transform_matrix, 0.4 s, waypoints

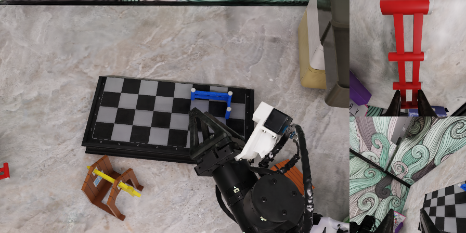R 268 -46 220, 89 44 7, 30 -48 -83, 34. L 208 421 56, 2 0 -100, -95 -32 -2, 21. Camera -24 -11 731, 50 1 -87, 1 -100 -1
right matrix: 0.332 0.303 0.893 0.268 -0.759 -0.477 0.444 -0.046 0.560 -0.825 0.072 0.220; gripper: 0.034
left matrix: 0.321 -0.947 0.024 0.208 -0.947 -0.321 0.005 0.421 0.003 -0.024 -1.000 0.056; gripper: 0.021

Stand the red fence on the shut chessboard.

right matrix: 0.360 0.265 0.895 0.238 -0.811 -0.386 0.440 0.006 0.462 -0.884 0.076 0.215
left matrix: 0.361 -0.927 0.099 0.225 -0.915 -0.373 -0.154 0.302 0.179 -0.035 -0.983 0.111; gripper: 0.000
